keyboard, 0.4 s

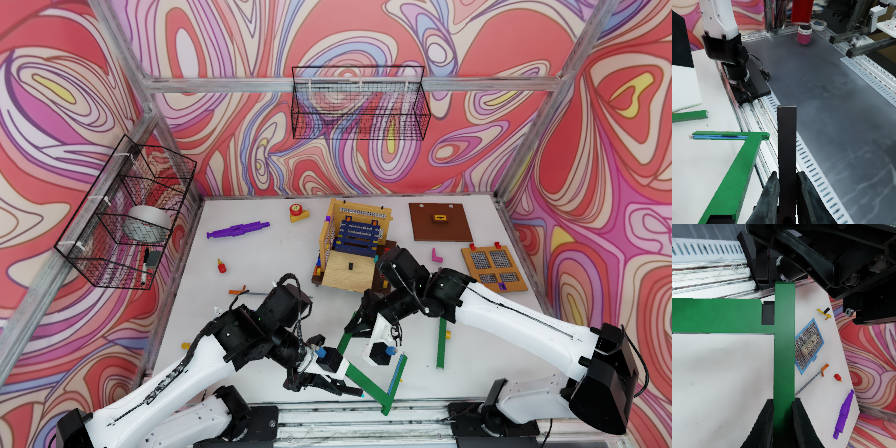R 30 692 265, -75 63 -19, -66 -68 33, 14. L -1 675 150, 78 49 -40, -43 -6 -90, 12. Camera 905, 0 77 63, 100 1 0

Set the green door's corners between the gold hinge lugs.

R> x14 L> d1 r1 w5 i1 x12
